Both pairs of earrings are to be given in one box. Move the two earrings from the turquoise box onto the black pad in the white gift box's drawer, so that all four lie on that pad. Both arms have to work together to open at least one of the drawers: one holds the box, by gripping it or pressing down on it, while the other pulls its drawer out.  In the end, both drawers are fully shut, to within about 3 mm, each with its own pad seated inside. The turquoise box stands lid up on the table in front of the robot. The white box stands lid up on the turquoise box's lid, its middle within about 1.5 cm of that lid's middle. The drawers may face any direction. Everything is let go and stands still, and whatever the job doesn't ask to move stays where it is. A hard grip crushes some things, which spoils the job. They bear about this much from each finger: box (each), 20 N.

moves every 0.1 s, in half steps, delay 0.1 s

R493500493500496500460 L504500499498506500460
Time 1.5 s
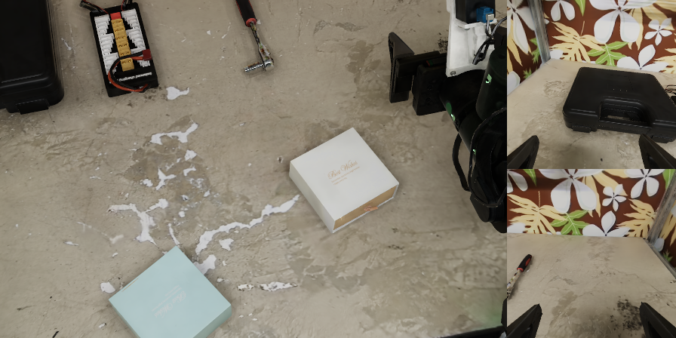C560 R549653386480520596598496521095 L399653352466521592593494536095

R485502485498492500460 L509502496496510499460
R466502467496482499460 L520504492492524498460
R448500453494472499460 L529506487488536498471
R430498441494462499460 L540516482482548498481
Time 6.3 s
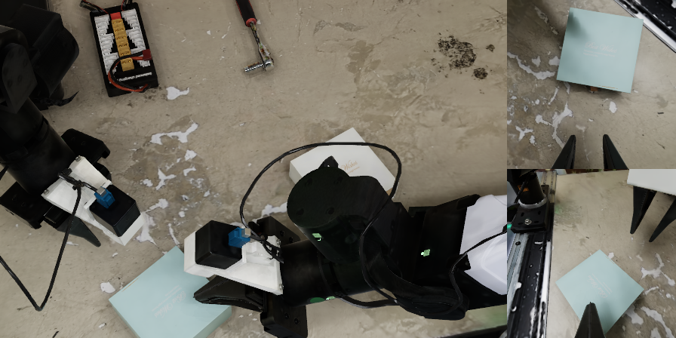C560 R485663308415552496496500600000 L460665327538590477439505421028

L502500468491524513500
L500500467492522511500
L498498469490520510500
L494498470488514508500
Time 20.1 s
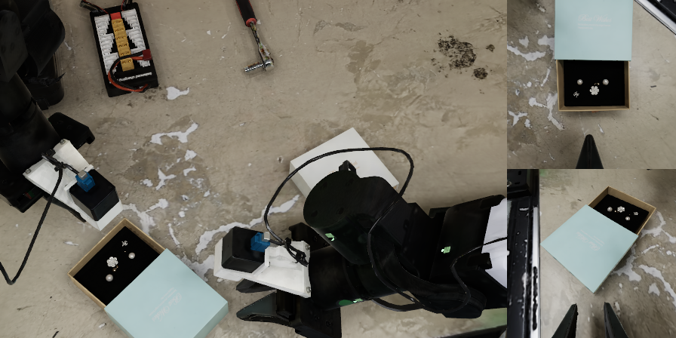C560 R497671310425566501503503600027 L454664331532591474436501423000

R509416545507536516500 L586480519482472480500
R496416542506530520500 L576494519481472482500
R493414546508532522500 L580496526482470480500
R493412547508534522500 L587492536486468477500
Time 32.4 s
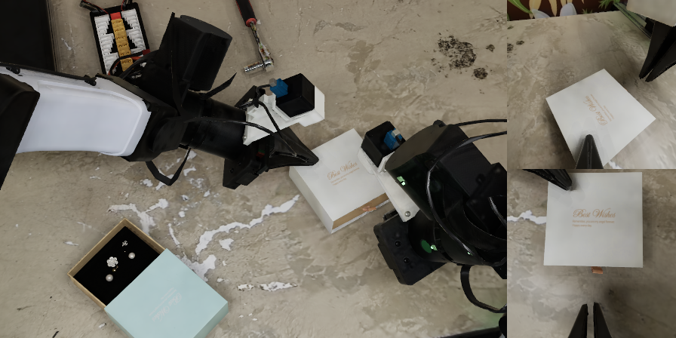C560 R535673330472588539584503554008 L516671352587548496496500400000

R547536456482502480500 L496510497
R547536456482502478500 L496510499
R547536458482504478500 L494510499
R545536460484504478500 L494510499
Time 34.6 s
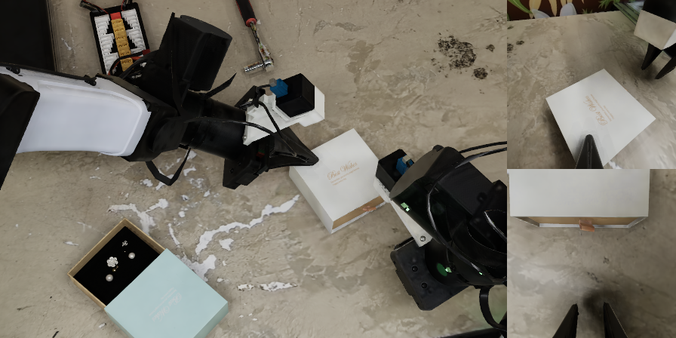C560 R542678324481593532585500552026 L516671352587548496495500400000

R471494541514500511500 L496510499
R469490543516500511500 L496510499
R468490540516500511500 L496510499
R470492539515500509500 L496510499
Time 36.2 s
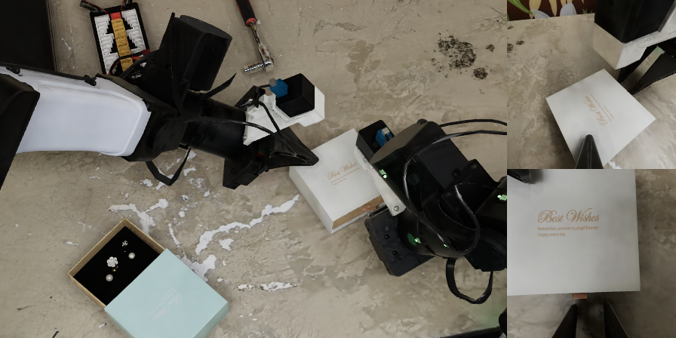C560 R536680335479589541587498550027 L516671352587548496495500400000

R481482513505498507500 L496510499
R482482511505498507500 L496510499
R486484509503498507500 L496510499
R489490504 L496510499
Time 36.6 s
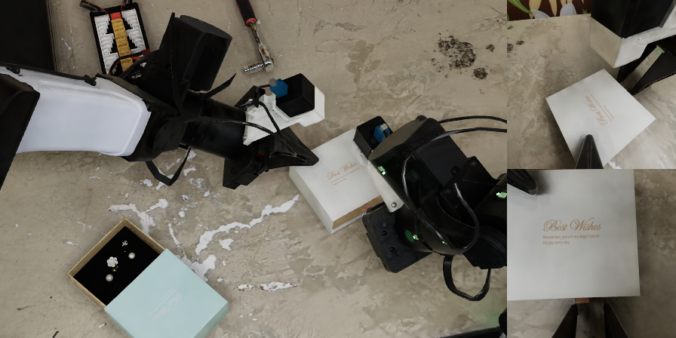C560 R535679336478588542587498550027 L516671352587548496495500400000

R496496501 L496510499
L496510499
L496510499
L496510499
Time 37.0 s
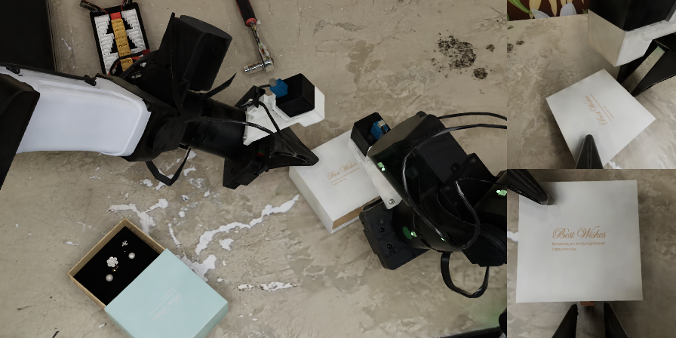C560 R534678337476588542586500551027 L516671352587548496495500400000

L496510499
R500500502 L496510499
R497500505 L496510499
R495500507 L496510499
R492500509 L496510499
R492502509 L496510499
R492502511 L496510499
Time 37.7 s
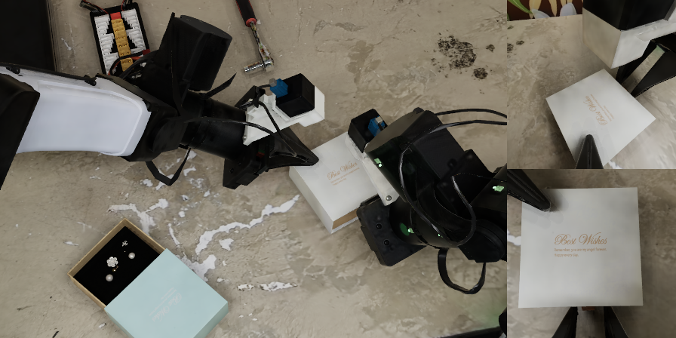C560 R533678338476587542586499551027 L516671352587548496495500400000

R494502509 L496510499
R494502509 L496510499
R495502505 L496510499
R497502504 L496510499
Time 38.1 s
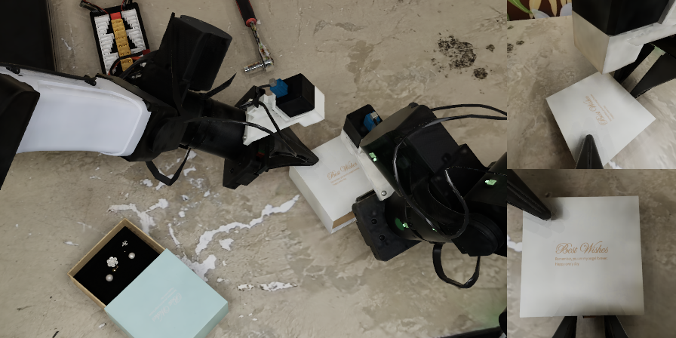C560 R532678339476588542586499551027 L516671352587548496495500400000

R497500504502500500482 L496510499
R497500504502500500482 L496510499
R497500504502500500490 L496510499
L496510499
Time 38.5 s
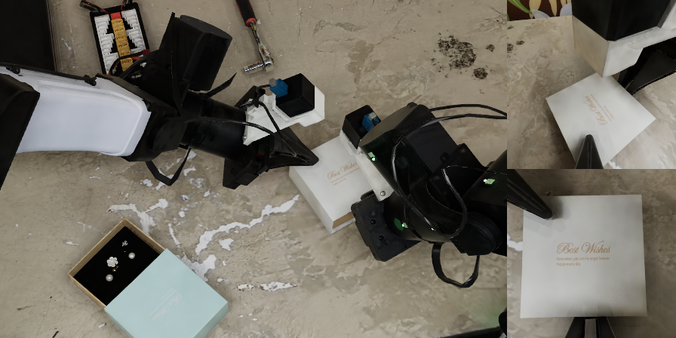C560 R532678339476588541586500551012 L516671352587548496495500400000

L496510499
L496510499
L496510499
L496510499
L496510499
L496510499
L496510499
L496510497
L496510499
L496510499
L496510499
L496510499
L496510499
L494510499
R499498504 L496510499
R500498502 L496510499
R502498500 L496510497
R505498497 L496510499
R505498495 L496510499
R508500489 L494510499
R513500486 L496510499
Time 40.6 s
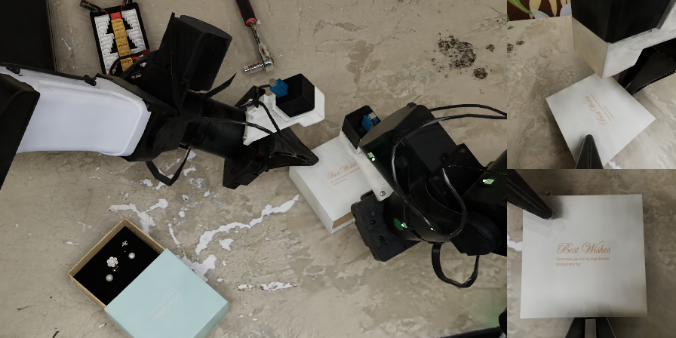C560 R532678339476588542586500551012 L516671352587548496495500400000

R516502481 L496510499
R519506475 L496510499
R525508468495502497500 L494512499497498505500
R530512463491502494500 L494512499497498505500
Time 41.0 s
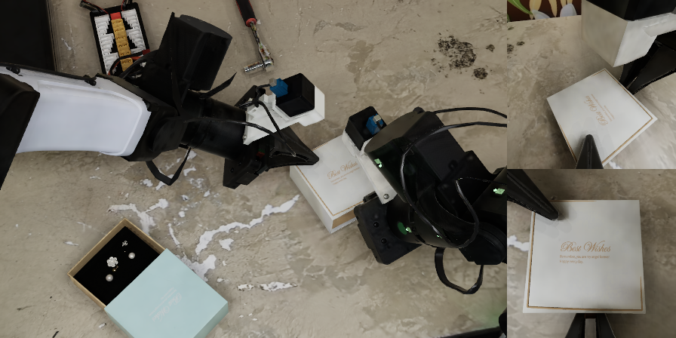C560 R532677338473585545586500552012 L516671352588548496495500400000

R533514458487502491500 L495512497497498505500
R536518454482502486500 L495512497497498505500
R538520451480502486500 L495514497497498505500
R539522449479502484500 L495514497497498505500
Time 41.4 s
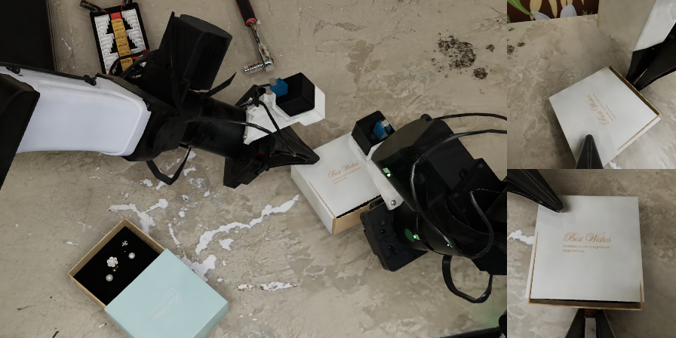C560 R533676336473585544586501552011 L516671352588548496495501400000

R541520447479502484500 L495512497497498505500
R541520445479502484500 L495512497497498505500
R540518453481502484500 L495512497497498505500
R540518455481502484500 L495512497497498505500
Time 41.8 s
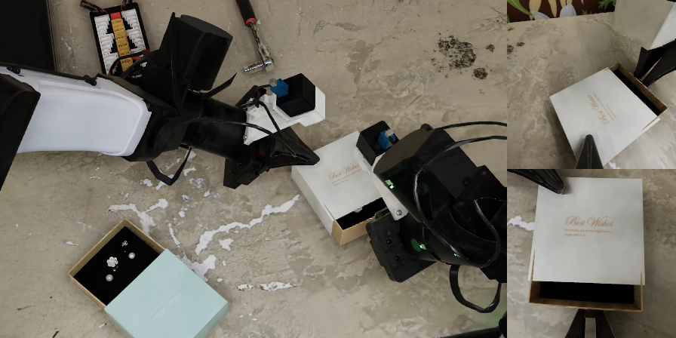C560 R534676332474587542586501552011 L516671352588548496495501400000

R539518457479502484500 L495512497497498505500
R539518457481502484500 L495512497497498505500
R539516457481502484500 L495512497497498505500
R540516453479502484500 L494512499497498505500
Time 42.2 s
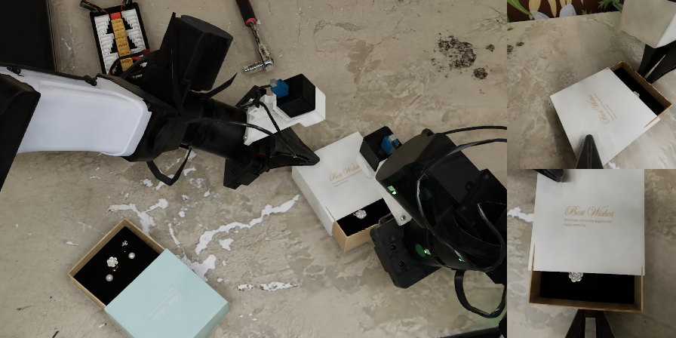C560 R535676330475588540586501552011 L516671352588548496495501400000

R542516455479502484500 L494512499497498505500
R541516457479502484500 L494512499497498505500
R539516459481502484500 L494512499497498505500
R536518462481502484500 L494512499495498505500
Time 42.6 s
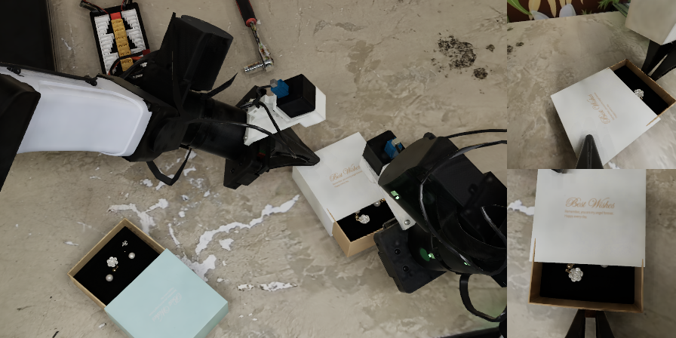C560 R536676329475589539586502552011 L516671352588548496495501400000

R534516464483502484500 L494512499495498505500
R533516468485502485500 L494512499495498505500
R533516468485502485500 L494512499495498505500
R534516470485502485500 L494510499497498505500
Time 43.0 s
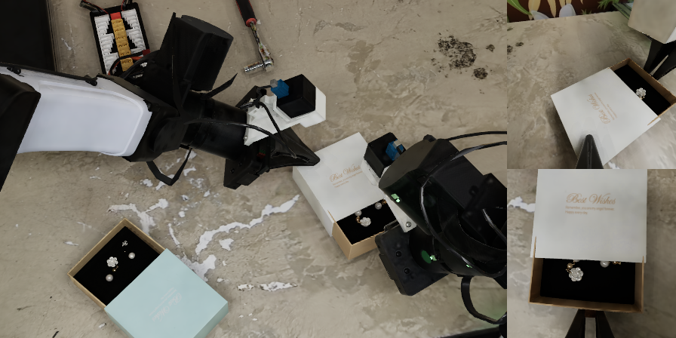C560 R537675328476589538586502551011 L516671352588548496495501400000

R532516474486502487500 L494512499497498505500
R529516477488500487500 L494512499497496505500
R526514481490500488500 L494512499495496505500
R522512484492500490500 L494510499495496505500
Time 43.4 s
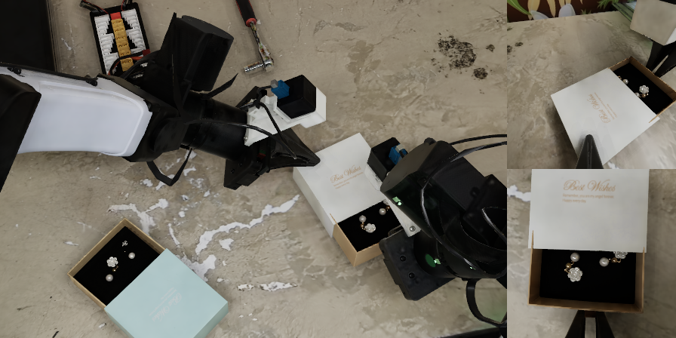C560 R538676326477591535586502551011 L516671352588548496495501400000

R517510487493500493500 L494510499495496505500
R514508491495500493500 L494510501495496505500
R507504497 L494510501497496505500
R507504497 L494510501497498505500
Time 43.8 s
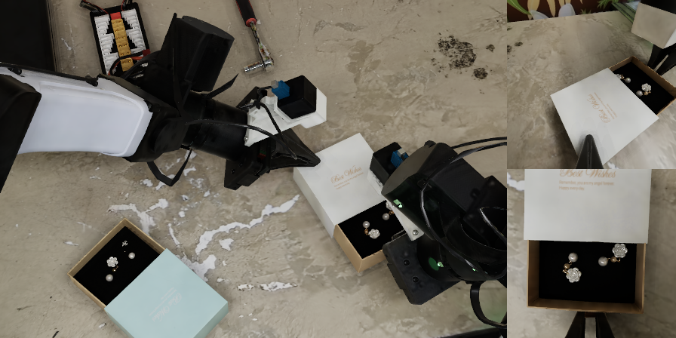C560 R539677325479592533586502551011 L516671352587548496495501400000

R507504497 L494510501497498505500
R507504497 L494510501497496505500
R506504499 L494510499495496505500
R506504499 L494510499495496505500
R506504499 L494510501497498505500
R506504499 L494510501497498505500
R504504499 L494510501497496505500
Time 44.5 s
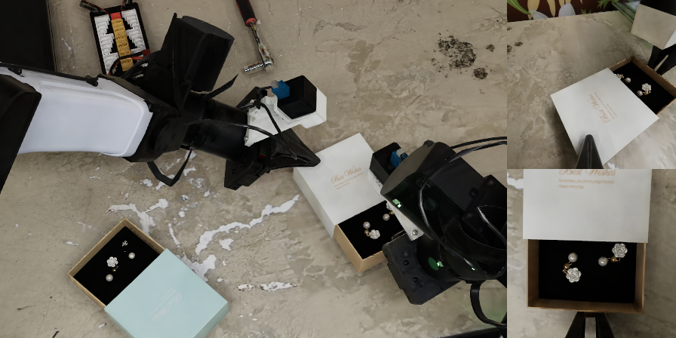C560 R539677325480592532586501551011 L516671352587548496495501400000

R504504499 L494510499495496505500
R504504499 L494510501495496505500
R504504499 L494510501497498505500
R504504499 L494510499497498505500
R504504499 L494510501497496505500
R504504499 L494510501497496505500
R504502499 L494510499495496505500
R504502499 L494510501497498505500
R504502499 L494510501497498505500
R505502497 L494510499497498505500
R505502495 L494510499497496505500
R507502493 L494512501497496505500
R510502490 L494512501497496505500
R508504489 L494512501495496505500
R506502491 L492512500495496505500
R504502493 L492512500497496505500
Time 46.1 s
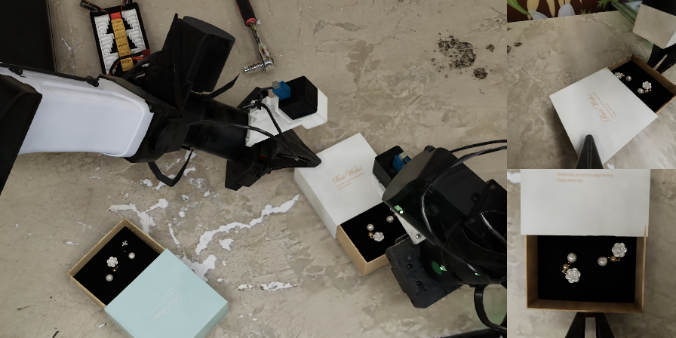C560 R540677324481592533586499551011 L517671352587548495494501400000

R502502492 L492512500497496505500
R501502494 L491512502497496505500
R499502496 L491512502495496505500
R499502496 L491512502495496505500
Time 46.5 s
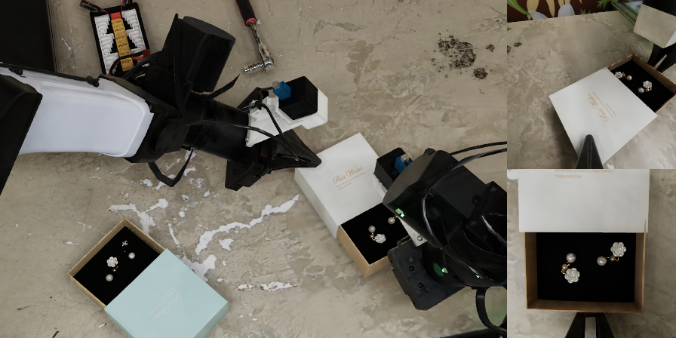C560 R541677324481593533586499551011 L517671352587548495494501400000

R499502496 L491512502495496505500
R499500496 L491512502497496505500
R498500498 L491512502497496505500
L491512502497496505500
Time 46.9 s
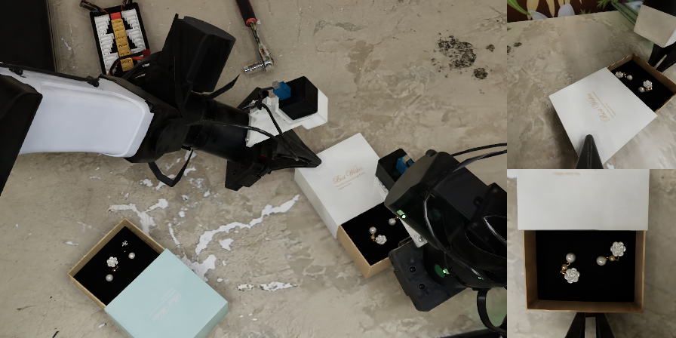C560 R541677323481593533586499551011 L517671352587548495494501400000

R496500499 L491510502495496505500
R494500499 L491512502495496505500
R494500499 L491512502495496505500
R494498501 L491510502497496505500
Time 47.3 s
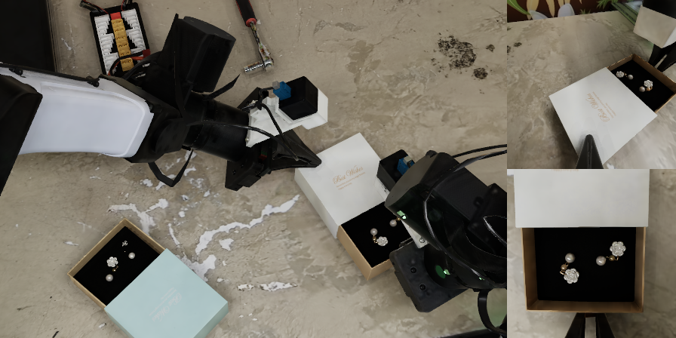C560 R542677323482593532586500550011 L517671352587548495494501400000

R493498503 L491512502497496505500
R493498503 L491510502497496505500
R493498503 L491512502495496505500
R493498503502498502516 L491512502495496505500
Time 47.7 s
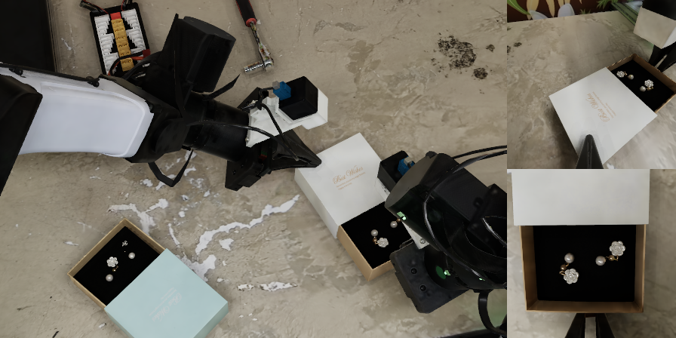C560 R542677323482593532587500550011 L517671351587548495494501400000

R493498503502498502516 L491510502495496505500
R491496506503498505510 L491510502497496505500
R479486514508498512500 L491512502497496505500
R476484516508498512500 L491512502497496505500
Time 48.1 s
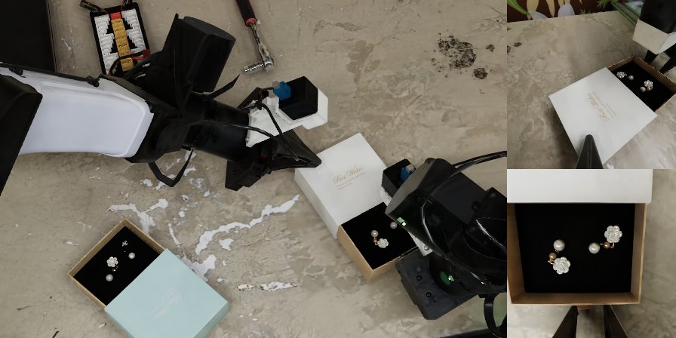C560 R544679321486595529586497550027 L517671351587548495494501400000

R479486514508500512500 L491512502495496505500
R484474509505500507500 L491498502495496505500
R489462504501500504500 L491488502495496505500
R491438502498500502500 L491462502497496505519
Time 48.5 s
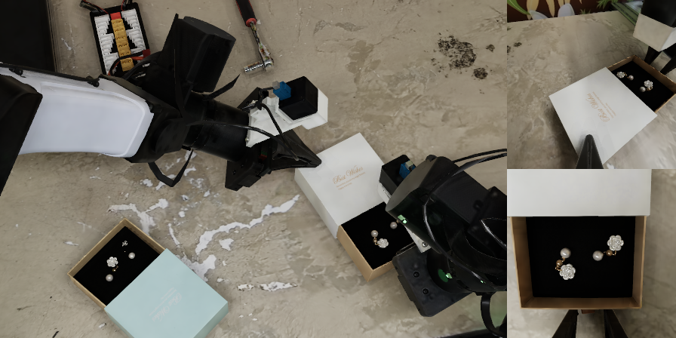C560 R543678322483594531586499550027 L517671352587548495494501400000

R496420499 L489438502497496504519
R504418499 L482426500498500508514
R515426499493502495500 L476416507504502509500
R527452516495508493500 L467418502508510510500
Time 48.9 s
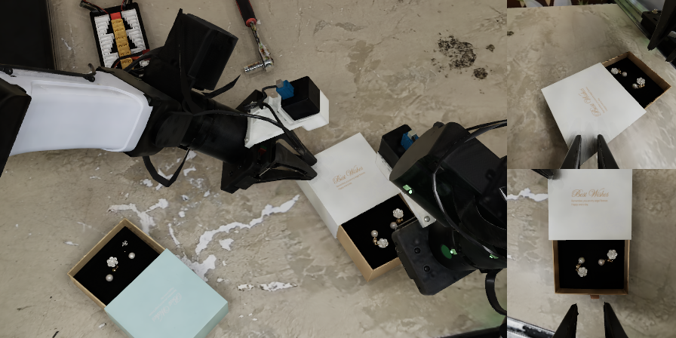C560 R540665324480592532586501550027 L514671349583555493495494400018

R537472532495512495500 L462420495514516511500
R543492549499516496500 L459420490518524512500
R539494561500514498500 L461414490520528510500
R531490571506512501500 L472396498528532503500
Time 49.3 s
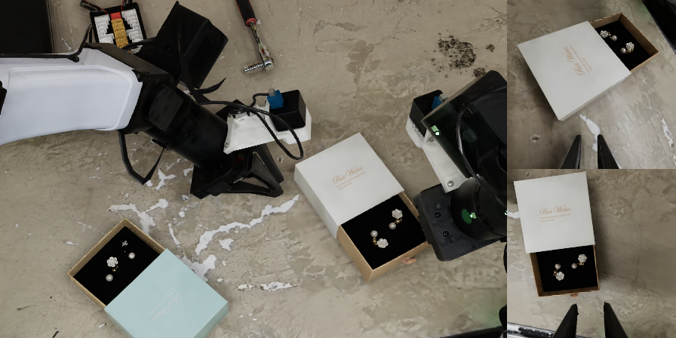C560 R547662330487593533593499538027 L504675345570570485493486401018

R524488582509510506500 L473392501530532502500
R513482576513506507500 L483394505531528496500
R512480582515508507500 L483396505531528496500
R515478589517510507500 L482400507531528496500
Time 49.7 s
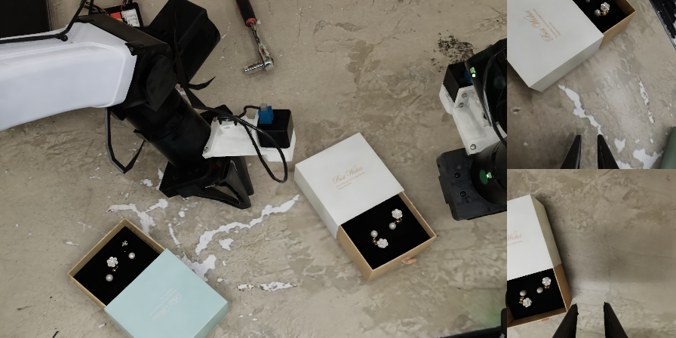C560 R554663340492594534597498526027 L495674340555580477481485403018

R516478583515510507500 L489400512532526494500
R518478585517512505500 L483402513533528496500
R518478585517512505500 L476406509536530501500
R518476583517514505500 L468410506538532503500
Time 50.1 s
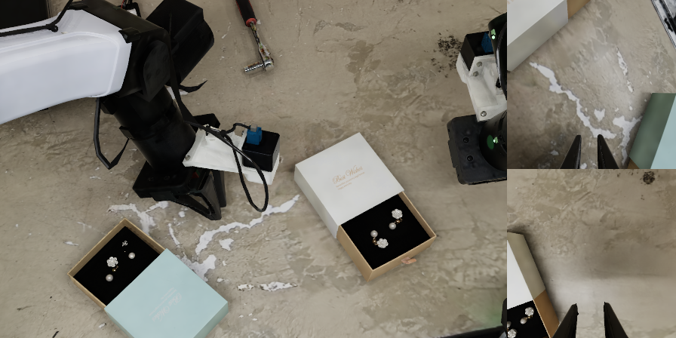C560 R559664350495593537598499517027 L487672336540587473471484406018

R519478577515514505500 L465412503540534506500
R512478564516510503500 L465420499540534506500
R509480555514508503500 L462430495539534508500
R507482546512508502500 L461438492539534510500
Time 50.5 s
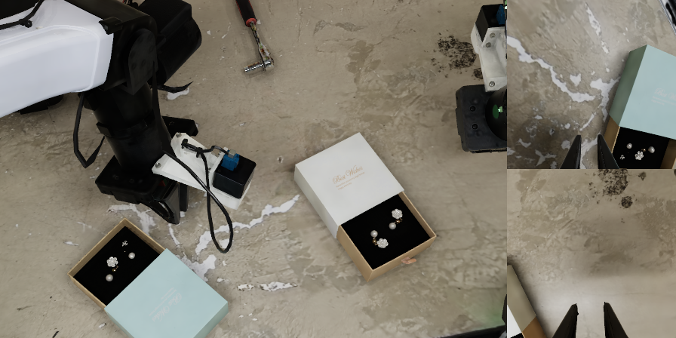C560 R562663359497591541599499510027 L476669333521595476458487410018

R510482543509508504500 L464440495539536510500
R506482534509506504500 L470444498540534506500
R503482527507504504500 L479450504538528502500
R498484520507502504500 L490454510536522495500
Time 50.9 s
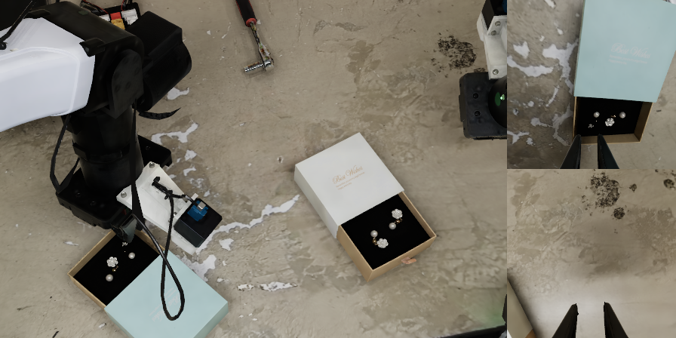C560 R563663362498590543600499507027 L464668328500598482445485418018

R498484518505502503500 L507464518533518488500
R499486516505502503500 L522470525530514482500
R499486516 L533474529527510477500
R498488512 L540474534527508475500
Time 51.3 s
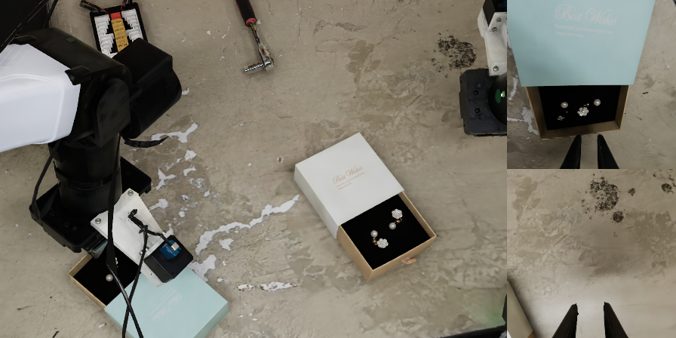C560 R563662363498590544600499507027 L457669324489599487439483422018

R498492508 L544472535528506473500
R497498504 L548466534526504471500
L552466535525502468500
L554468537523502466500
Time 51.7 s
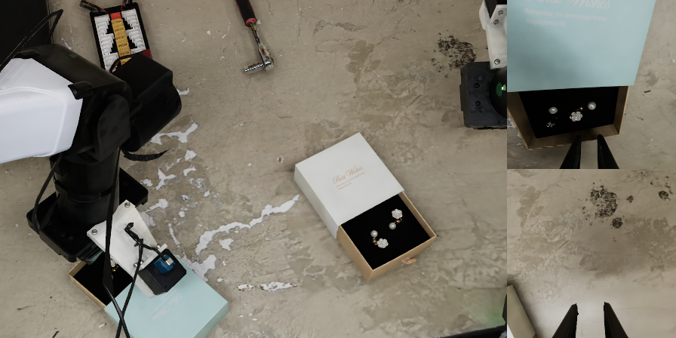C560 R563661365497589545600500506027 L455672324485598489438483424018

L554470535523502468500
L554466535521502467500
L554462535521502467500
L555460533521500467500
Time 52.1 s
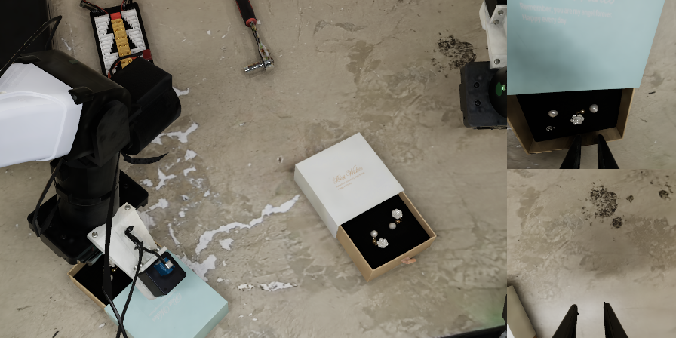C560 R563661365497589545600500506027 L455673324486599491437484424018

L555460533521500467500
L553460533519500467500
L555458533519500467500
L551462529516500471500
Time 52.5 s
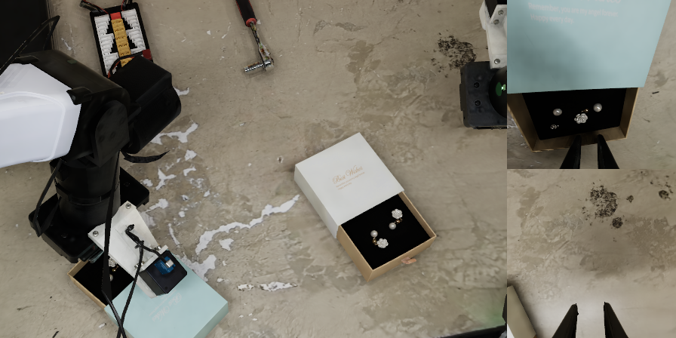C560 R563661365497589545600500506027 L456672325488599493437487424018

L542468523513500476500
L531480516508500481500
L519490508504500489500
L510496502
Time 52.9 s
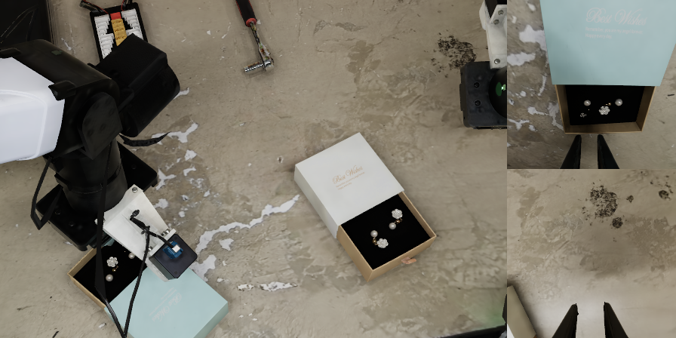C560 R563661365497589545600500506027 L461668328498600499436498423018

hold
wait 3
L504504499
L509510496
L509522498
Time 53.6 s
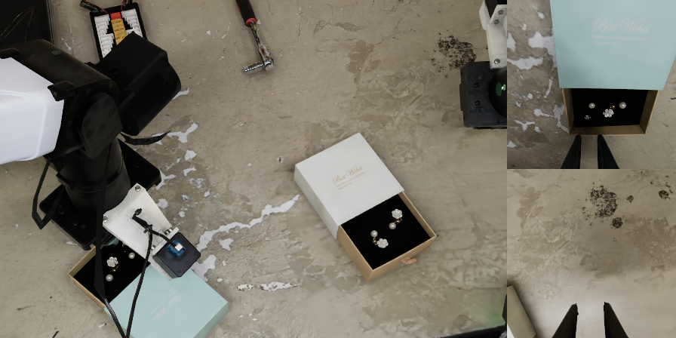C560 R563661365497589545600500506027 L462668328500600500435500424018

L502532498
L496534497
L491542492495496505500
L490544490493496507500
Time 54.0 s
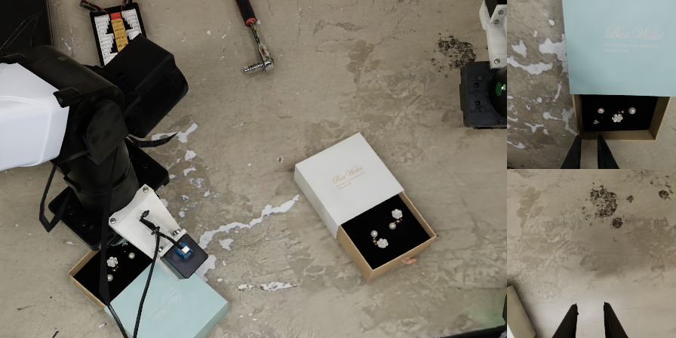C560 R563661365497589545600500506027 L465669329503600503434504425018

L488546489493496507500
L488548487493496507500
L486546487493496507500
L488546487493496507500
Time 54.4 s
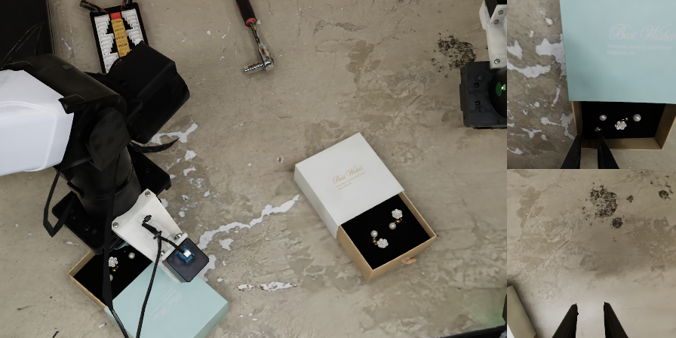C560 R563661365497589545600500506027 L465672329503600503434504425018

L488540489493496507500
L486536487492496509500
L486530487492496509500
L484530487492496509500
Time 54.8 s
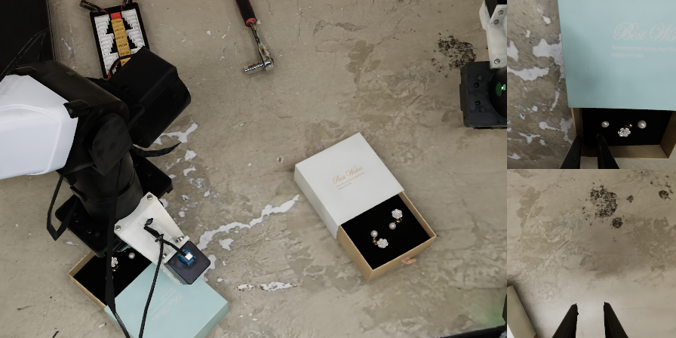C560 R563661365497589545600500506027 L465673329503600503434504425018

L484530487492496509500
L485530485492496509500
L486526487493496507500
L486524487493498507500
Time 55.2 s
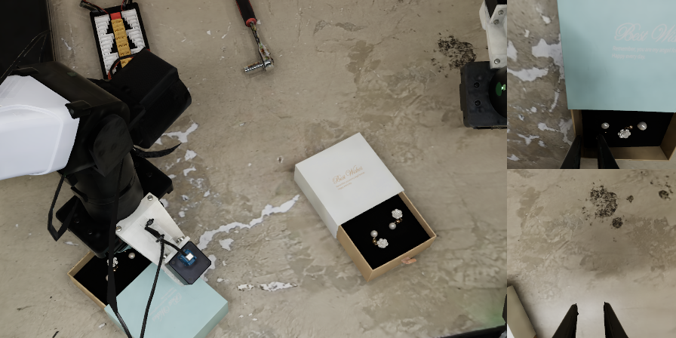C560 R563661365497589545600500506027 L465674329503600503435504424018

L486524487493498507495
L486524487493498507495
L487524485493498507495
L485524483492500509495
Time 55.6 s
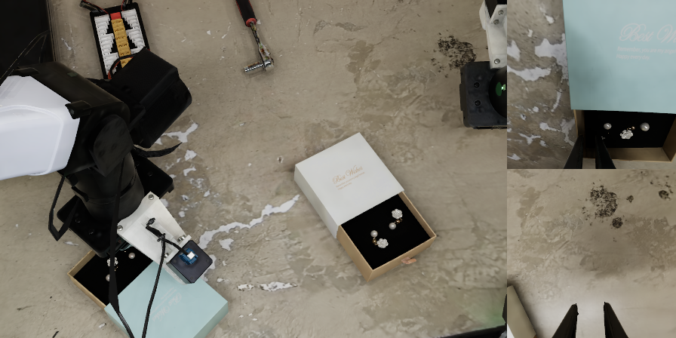C560 R563661365497589545600500506027 L465674330503600504435505424013

L483524482492500509495
L481524482490500508495
L480524480490500510495
L478524477490500510495
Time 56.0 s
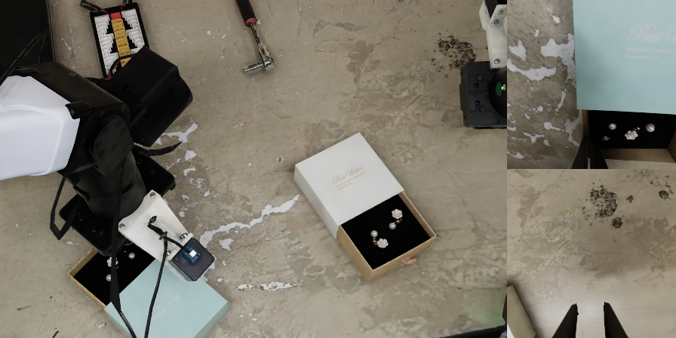C560 R563661365497589545600500506027 L466674331505600505435507424003

L477524473487500512500
L474524475487500512500
L474524475487500512500
L474524475487500512509
L475524473487500512500
L477524473487500512500
L477524473487500512500
L474524475487500512500
L474524475487500512500
L474524475487500512500
L475524473487500512500
L475524473487500512500
L477524473487500512500
L475524473487500512500
L474524475487500512500
L474524475487500512500
L475524473487500512500
L500500500500500500500
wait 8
L498490500500500500490
L498478500
L496466497500500502519
L496456497498500502519
L491458492497500504513
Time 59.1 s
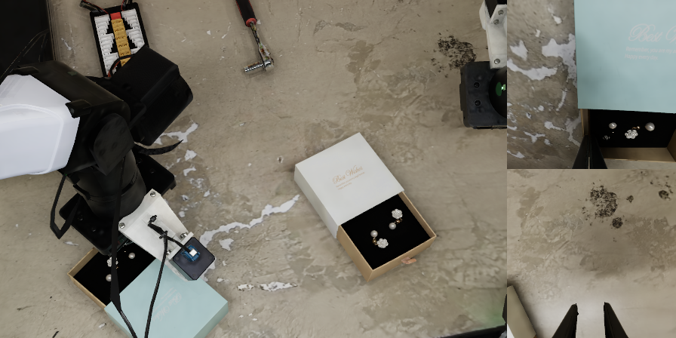C560 R563661365497589545600500506027 L466673330504600504435506424011

L489464492497500504500
L486472487497500505500
L489474492
L491476494500500502500
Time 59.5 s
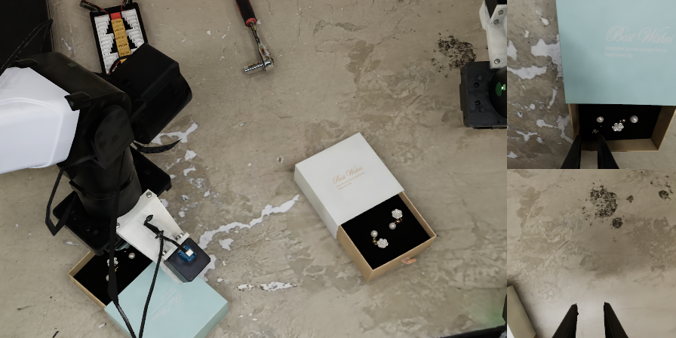C560 R563661365497589545600500506027 L464672328501600500435501424018

L493478496
L491482496500500502500
L493484496
L494484499
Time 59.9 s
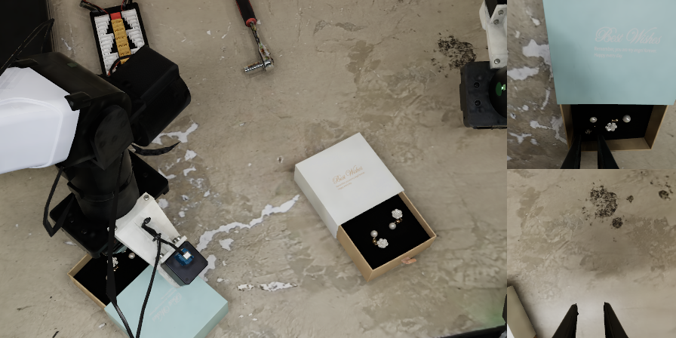C560 R563661365497589545600500506027 L463672327500600498435498424018

L494484499
L494484499
L496484499
L496484499
L496486501
